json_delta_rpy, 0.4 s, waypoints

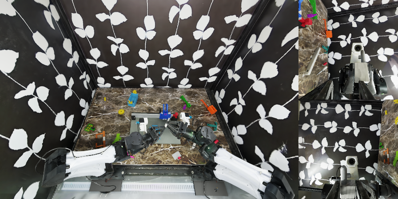R 191 -46 286, 42 90 10, 7 8 -99, 20. L 168 -15 267, 57 -82 -8, -5 -13 99, 37. Camera -124 59 883, 63 0 -77, 1 -100 1

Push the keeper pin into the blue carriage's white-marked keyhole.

{"right": {"position": {"x": 0.3, "y": -0.6, "z": -0.4}, "rotation": {"roll": -0.1, "pitch": 0.1, "yaw": 0.7}, "grip": 0.00}, "left": {"position": {"x": 5.9, "y": -7.9, "z": 19.1}, "rotation": {"roll": -2.7, "pitch": -1.3, "yaw": -0.5}, "grip": 0.39}}
